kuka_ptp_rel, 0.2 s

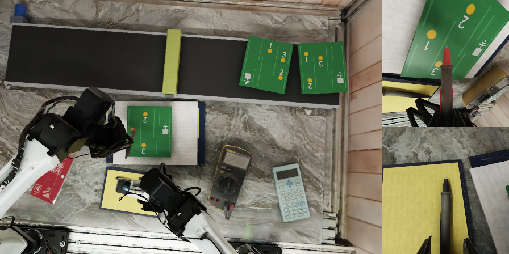R joints 51 89 37 -1 -17 -23, 181 3 53, 12 64 -76, 99 -17 1, 32. L joints -32 106 85 -56 25 -65, 295 36 134, -5 -47 -88, 50 -78 38, 12. Camera 252 -144 981, 11 2 -99, 7 -100 -1

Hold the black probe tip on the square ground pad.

R: PTP_REL {A1 0.08, A2 1.83, A3 -0.08, A4 1.01, A5 -0.09, A6 0.42}
R: GRIP(32.2)
L: PTP_REL {A1 0.08, A2 1.26, A3 1.14, A4 -0.41, A5 0.09, A6 -1.81}
L: GRIP(0.0)
